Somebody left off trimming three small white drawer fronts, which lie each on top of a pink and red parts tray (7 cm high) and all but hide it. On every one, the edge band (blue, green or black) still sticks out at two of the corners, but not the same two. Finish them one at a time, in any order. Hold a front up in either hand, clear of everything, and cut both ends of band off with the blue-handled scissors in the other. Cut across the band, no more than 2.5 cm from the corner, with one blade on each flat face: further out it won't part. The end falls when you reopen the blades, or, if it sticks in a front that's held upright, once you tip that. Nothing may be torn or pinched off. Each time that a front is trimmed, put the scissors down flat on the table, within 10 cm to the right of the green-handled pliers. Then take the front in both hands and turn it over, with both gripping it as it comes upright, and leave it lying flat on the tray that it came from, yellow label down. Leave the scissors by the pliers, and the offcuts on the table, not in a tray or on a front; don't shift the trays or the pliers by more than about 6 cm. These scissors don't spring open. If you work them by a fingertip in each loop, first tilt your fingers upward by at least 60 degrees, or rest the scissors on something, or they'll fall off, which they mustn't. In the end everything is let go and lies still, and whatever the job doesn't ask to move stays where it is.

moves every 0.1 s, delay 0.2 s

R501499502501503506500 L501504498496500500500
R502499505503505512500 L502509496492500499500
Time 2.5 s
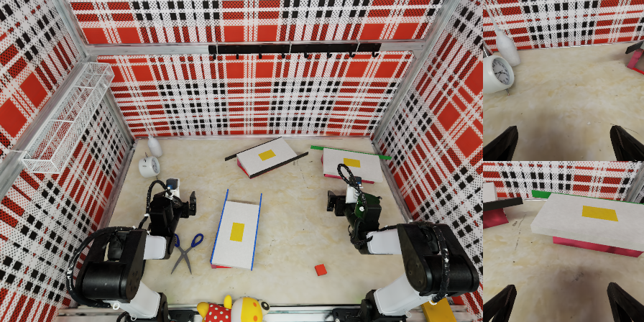C550 R590702381501538592600496501091 L442698378504534594600504495090

R505497508506510524494 L504514492485500499500
R508493511509514533494 L506514489481499498500
R510485513513518540492 L508511487478499498495
R511480513516519543495 L507513483475498498495
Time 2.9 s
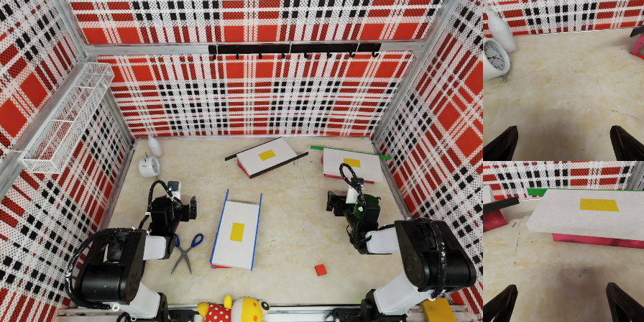C550 R590705381501540592600508495087 L442704376504545589600503494090

R511478513518519545494 L506517477471498499495
R513478512519519545500 L505519471469497499500
R515478511519519545494 L505518465467497500500
R516478511519518546495 L505516460466497500500
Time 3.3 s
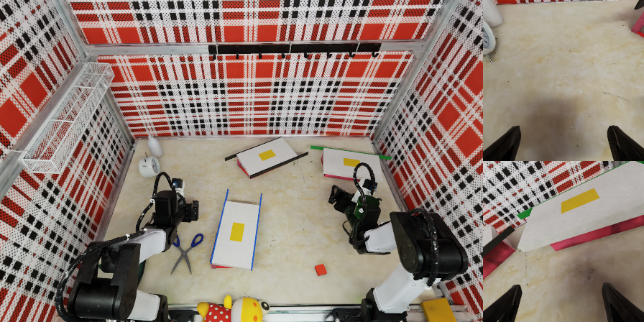C550 R592704384503533594586547480079 L445707372505563577600500494084

R517479512520518546494 L504513455465497501495
R518481513520518546500 L504511451464497501495
R518482515520516542500 L503510450465497501500
R518480518520515539500 L502510450466496502500
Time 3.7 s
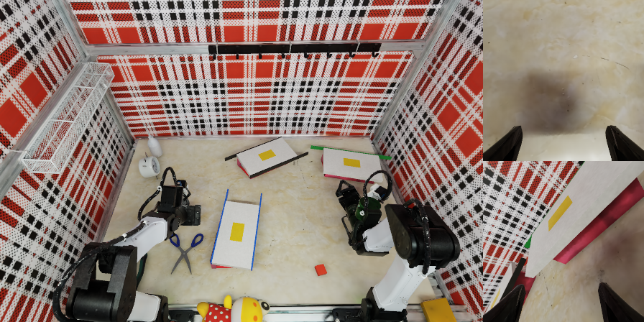C550 R596703386508526596554580474072 L447710363505584554600498495080

R517479520520513533500 L502511453469497502500
R516480519518511529500 L502510457472497501500
R514483516516509522500 L501507465478497501500
R513484513514508518500 L501504472482498501500
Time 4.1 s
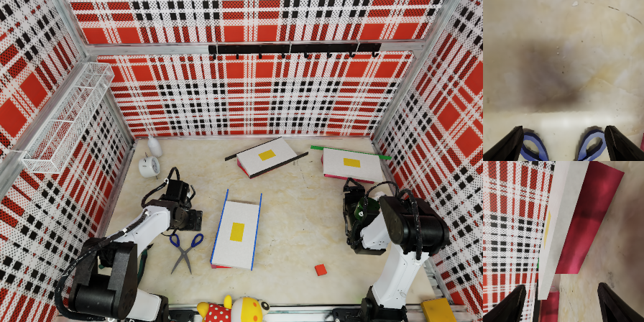C550 R599704389514520597518596477071 L449712353503596529600498497079

R509485510511506511500 L502501480487499500500
R507484508509504506500 L502500486491499500500
R506484506508503503500 L501499490494499500500
R505485506507502501500 L501499492495499500500
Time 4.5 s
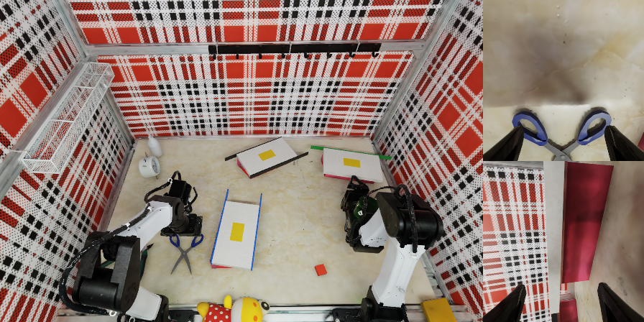C550 R601704391517517597500599483071 L449714347501599516600499499079

R505486506507502500500 L501499493496499500500
R505486506506502500500 L501498494496499500500
R505488505505502499500 L502499495497500499500
R503493503503501500500 L501499497
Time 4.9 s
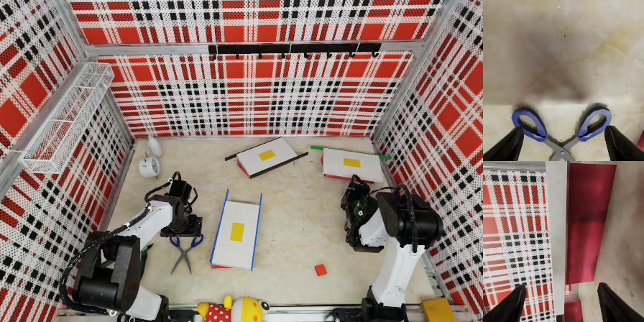C550 R602702392518515597497599486071 L449714346501599514600499500079

R502496501 L501500498
hold
hold
hold
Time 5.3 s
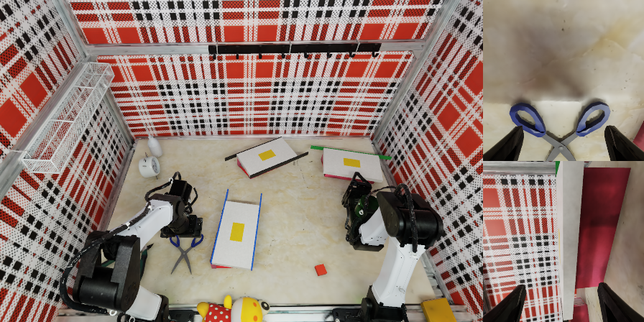C550 R603700393519511598497599489071 L449714345502599511600498500079

hold
L498504501497500501500
L496509501495500502500
L496509501495500502500
L497505499497500501500
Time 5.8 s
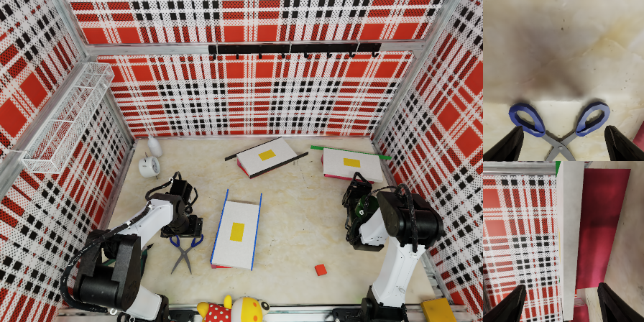C550 R603700393519511598497599489071 L449714345502599510600498500079

L497501499
L497499500
L497499500
L497499500
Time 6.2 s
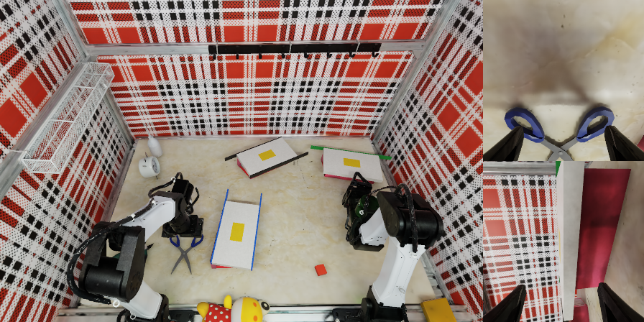C550 R603700393519511598497599489071 L449716345501600506600499500079

L498499500
L498499500
hold
hold
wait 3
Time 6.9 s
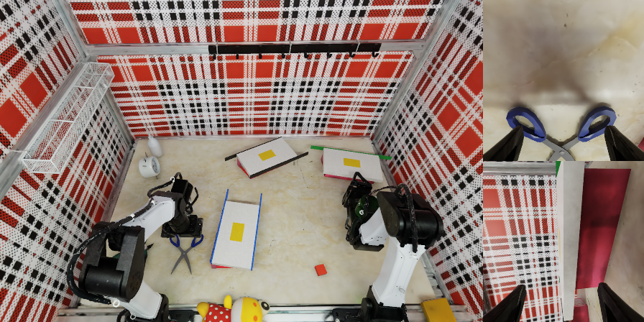C550 R603700393519511598497599489071 L449716345501600506600499500079

L499502499499500500500
L498505498498500501500
L498507497
L499509496496499501500
L499512495495499501500
L499512494495499501500
L499512495495500501500
L498511494495500501500
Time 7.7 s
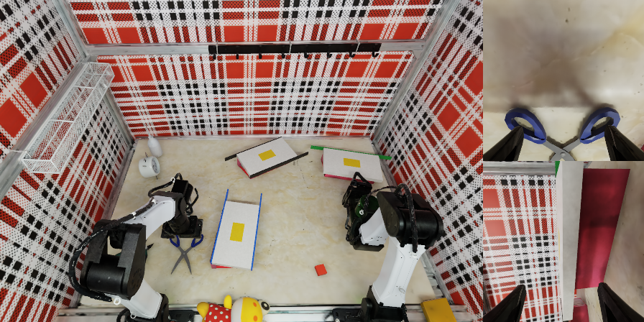C550 R603700393519511598497599489071 L448718344500600504600500500079

L499512494495499501500
L498512494495499501500
L499512494495499501500
L499511494495499501500
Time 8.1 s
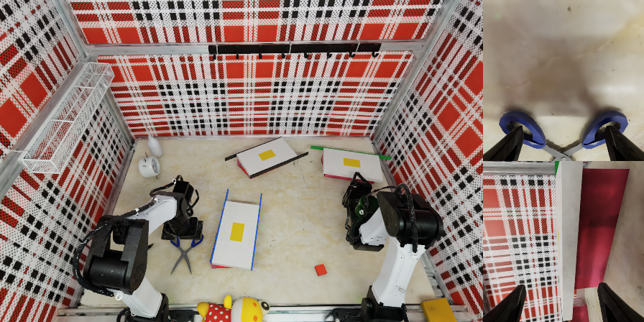C550 R603700393519511597497599489071 L448720343500600500600500500079

L499512494495499501500
L499512493495500501500
L499512493495500501500
L500500500500500500500
